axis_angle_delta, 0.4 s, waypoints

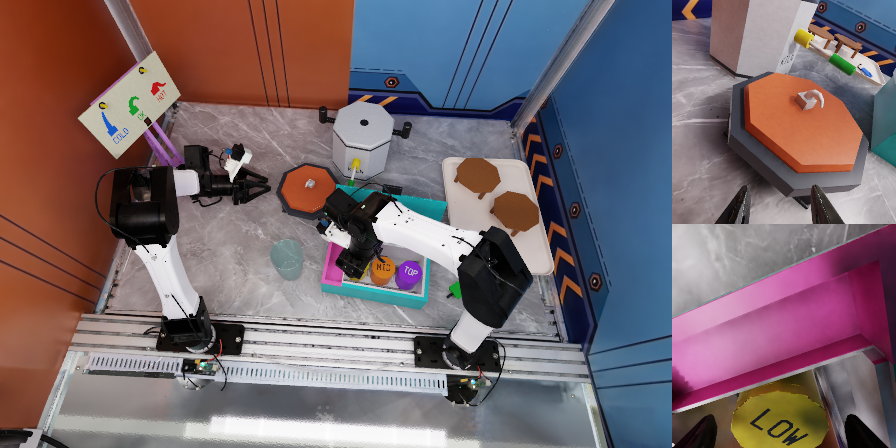R 198 -60 80, 2 3 -100, 88 -48 1, 77. L 405 204 77, 28 -92 -27, -86 -37 35, 39. Camera -141 -9 913, 46 1 -89, 6 -100 2

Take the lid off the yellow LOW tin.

right position: -0.1 -0.1 -0.3; rotation: -0.02 1.00 -0.02 0.2; gripper: 7.9
left position: 0.0 0.0 0.0; gripper: 4.0
